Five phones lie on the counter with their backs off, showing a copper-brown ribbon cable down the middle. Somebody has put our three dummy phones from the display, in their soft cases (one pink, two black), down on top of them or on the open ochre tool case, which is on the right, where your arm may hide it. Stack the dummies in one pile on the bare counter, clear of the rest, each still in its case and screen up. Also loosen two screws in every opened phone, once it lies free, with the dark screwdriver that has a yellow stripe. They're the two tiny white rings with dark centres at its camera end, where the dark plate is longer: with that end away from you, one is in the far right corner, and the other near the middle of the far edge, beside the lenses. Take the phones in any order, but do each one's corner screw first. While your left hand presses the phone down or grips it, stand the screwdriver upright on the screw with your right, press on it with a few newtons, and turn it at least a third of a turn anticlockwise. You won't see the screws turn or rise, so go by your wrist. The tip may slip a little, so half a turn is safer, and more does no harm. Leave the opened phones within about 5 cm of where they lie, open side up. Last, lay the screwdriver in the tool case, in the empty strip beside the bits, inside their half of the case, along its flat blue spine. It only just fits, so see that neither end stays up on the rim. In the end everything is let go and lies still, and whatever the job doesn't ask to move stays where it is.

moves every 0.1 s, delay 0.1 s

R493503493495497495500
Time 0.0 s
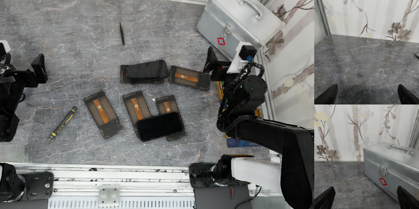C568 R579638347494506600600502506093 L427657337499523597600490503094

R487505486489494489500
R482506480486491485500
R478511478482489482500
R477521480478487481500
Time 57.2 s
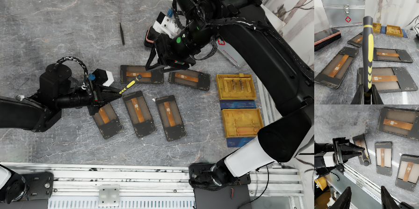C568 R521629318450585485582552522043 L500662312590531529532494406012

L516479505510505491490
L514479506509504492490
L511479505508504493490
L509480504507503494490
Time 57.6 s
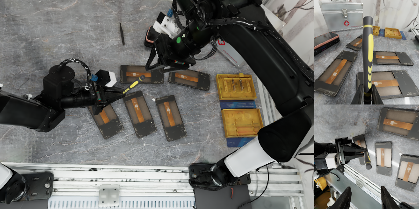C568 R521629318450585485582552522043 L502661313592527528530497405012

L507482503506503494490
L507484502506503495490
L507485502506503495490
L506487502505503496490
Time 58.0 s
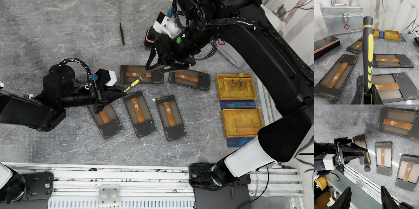C568 R521629318450585485582552522043 L503659313593524528530498404012

L504491501503502497490
L501496500
hold
hold
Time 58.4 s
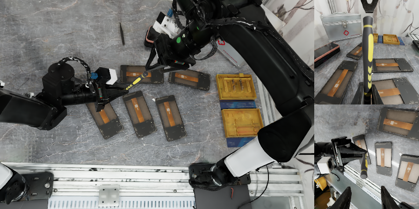C568 R521629318450585485582552522043 L505656314594520527527501404012

L499502500
L499502500
hold
hold
L499502500
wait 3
R491513499
R483525497
R483524497
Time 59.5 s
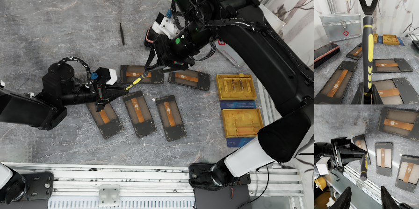C568 R520631317450585484582552522043 L505656314594520527527501404012

R483522501
R484518505503503502500
R484521504502503501500
R485518503502503501500
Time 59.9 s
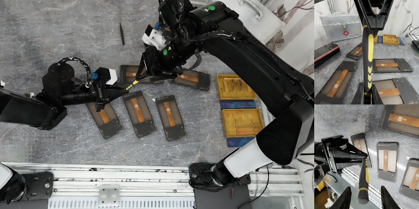C568 R515640315450585483582552523043 L505656314594520527527501404012

R487513505502503501500
R490512506502503501500
R492511505
R493511504
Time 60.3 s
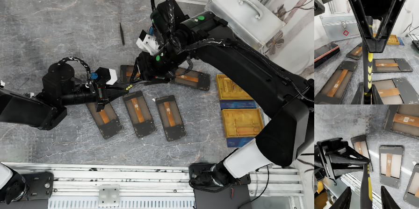C568 R512644314449585484581553523043 L505656314594520527527501404012

R493511503
R493510503
R494511503
R495509503
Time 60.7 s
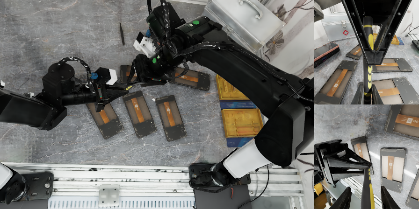C568 R510646314449585485581553524043 L505656314594520527527501404012

R497507503
R499505503
R500504503
R500504502
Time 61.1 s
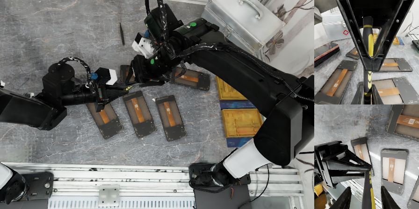C568 R509647314449585485581553523043 L505656314594520527527501404012

R500504502
R500503501
hold
hold
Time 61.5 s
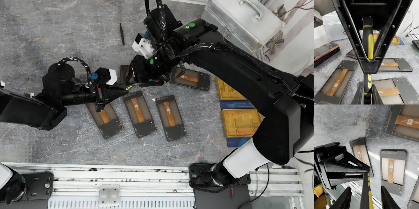C568 R509648315449585486582553522043 L505656314594520527527501404012

hold
hold
R500500500500499500460
R500500500500499500460
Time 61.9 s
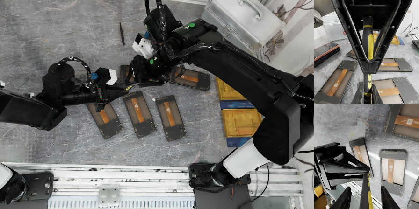C568 R509648315449585486582553522032 L505656314594520527527501404012

R500500500500500500480
R499499500500499501488
R499499500500500501488
R500499500500500501488
L500499500500500500531
L500499500500500500531
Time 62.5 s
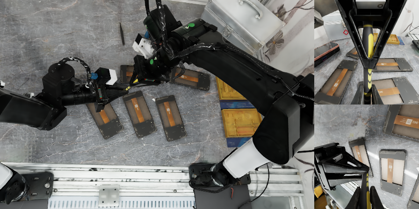C568 R509648315450585486582552522014 L504657314594520527527501404016

L500499500500500500523
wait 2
R499498500
R499498500 L490497498
L479495495
L467492491
